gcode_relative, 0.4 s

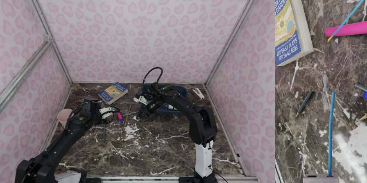R 322 4 149, -24 70 -67, 60 -44 -67, 24. L 345 211 167, 69 -22 -69, -72 -32 -62, 1. Camera -133 39 890, 66 -3 -75, -2 -100 3

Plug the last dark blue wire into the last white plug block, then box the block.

T1 G91 G1 X0.0 Y0.0 Z0.0 A0.0 B0.0 C0.0 S11.4
T2 G91 G1 X-0.9 Y-58.8 Z-25.5 A7.4 B-5.3 C-26.5 S0.0
